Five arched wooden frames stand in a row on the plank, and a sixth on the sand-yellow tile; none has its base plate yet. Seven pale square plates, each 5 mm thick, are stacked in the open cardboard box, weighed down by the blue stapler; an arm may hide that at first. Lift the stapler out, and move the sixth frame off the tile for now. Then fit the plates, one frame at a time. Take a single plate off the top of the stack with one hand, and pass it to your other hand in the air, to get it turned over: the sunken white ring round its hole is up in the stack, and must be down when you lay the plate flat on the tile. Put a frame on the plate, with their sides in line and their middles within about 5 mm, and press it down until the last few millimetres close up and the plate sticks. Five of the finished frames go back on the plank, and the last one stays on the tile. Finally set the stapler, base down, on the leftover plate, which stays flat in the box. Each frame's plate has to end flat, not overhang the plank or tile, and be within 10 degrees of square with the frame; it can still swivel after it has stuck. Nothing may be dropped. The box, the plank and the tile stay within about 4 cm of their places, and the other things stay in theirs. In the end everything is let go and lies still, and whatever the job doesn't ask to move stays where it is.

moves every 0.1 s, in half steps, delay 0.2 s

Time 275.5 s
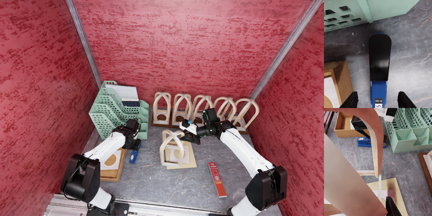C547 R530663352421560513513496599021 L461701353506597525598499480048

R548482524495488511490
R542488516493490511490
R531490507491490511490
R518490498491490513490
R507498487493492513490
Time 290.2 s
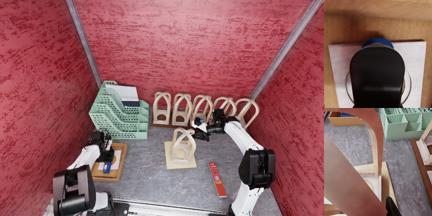C547 R547675362417555508509499600021 L423713340500597523600499500024

L500504504
L500504502
L500504502
hold
hold
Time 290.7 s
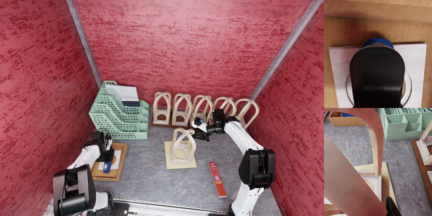C547 R547675362417555508509499600021 L422713341501597525600499500024

hold
hold
hold
hold
R500502500500500500531 L500502502500500500525
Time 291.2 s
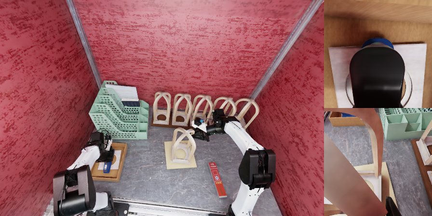C547 R547675362417555508509499600021 L422713341501597525600499500024

R500502500500500500531 L500502502500500500525
R500502502500500498525 L500502502500500500522
R500498504 L501502494
R500496504 L501502492
R500496504 L501502490
R500496504 L501502492
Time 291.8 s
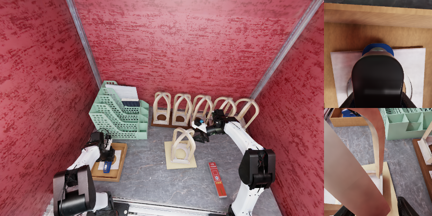C547 R547676361417555508509500600050 L422713342501596528600500499048

R500496504 L501502492
R509492505502506498500 L501474490
R516490504500512498500 L501446488
R524486504500516500500 L499416490
R528484501502520498500 L495394494
R530480499504520498500 L497392488
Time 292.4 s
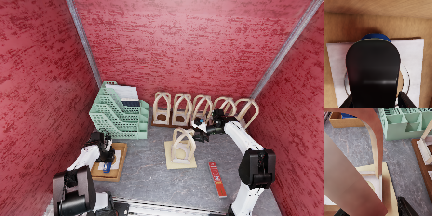C547 R547675362416554509511501599050 L423711340502597524600498499048

R542472500504526498500 L498400478
R553468503504532498500 L499402472
R558468503504536498500 L501406470
R551474503504530496500 L502424474
R546470502504522496500 L502454478
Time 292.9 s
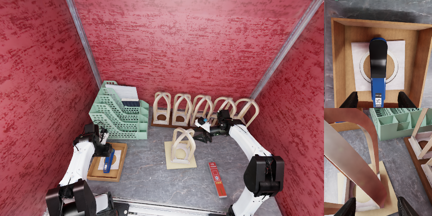C547 R551671361418554519523501597050 L422691340501596527600499500048

R542470500502516496500 L502478482
R542470496502514496500 L499486488
R539466492502512496500 L498484496
R533462491504508496500 L496484500
R529466491504508496500 L496482504
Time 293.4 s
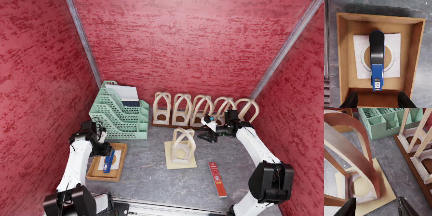C547 R558667361420554527533502594050 L423686336502597523600498500048

R525472492504506496500 L496482504
R525476490504504496500 L498486504
R525474492506504495500 L498494502
R525472492508504495500
R521478492508504495500
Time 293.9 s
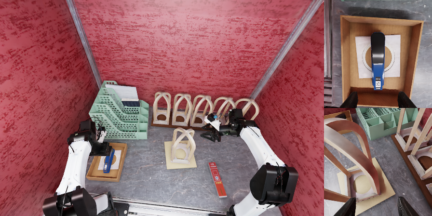C547 R561663360421554529536503593050 L422684337501597526600499500048

R515480493508502495500
R514482495508502497500
R514484497508502497500
R514484497508502497500
R512484497508502497500
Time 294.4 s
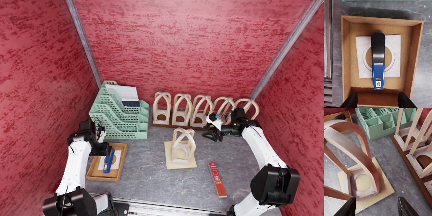C547 R562661359422554530537503593050 L422683336501597526600499500048

R510486497506502497500
R506492497
hold
hold
R502504502
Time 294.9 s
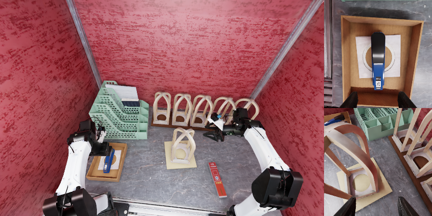C547 R564659359422554532538500593050 L422683336501597526600499500048

hold
hold
hold
hold
hold
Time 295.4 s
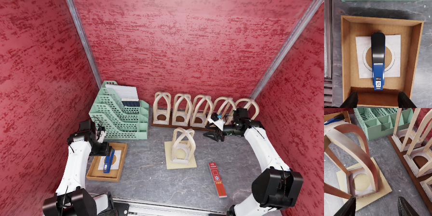C547 R564659359422554532538500592050 L422683337501597526600499500048

hold
hold
hold
hold
hold
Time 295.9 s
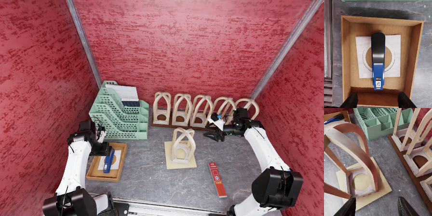C547 R564659359423554532538500592050 L422683337501597526600499500048

hold
hold
hold
hold
hold
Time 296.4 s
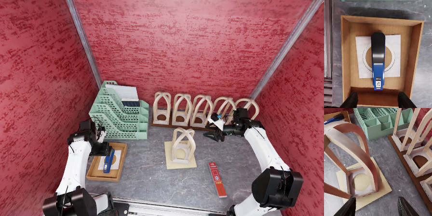C547 R564659359423554532538500592050 L422684337501597526600499500048

done
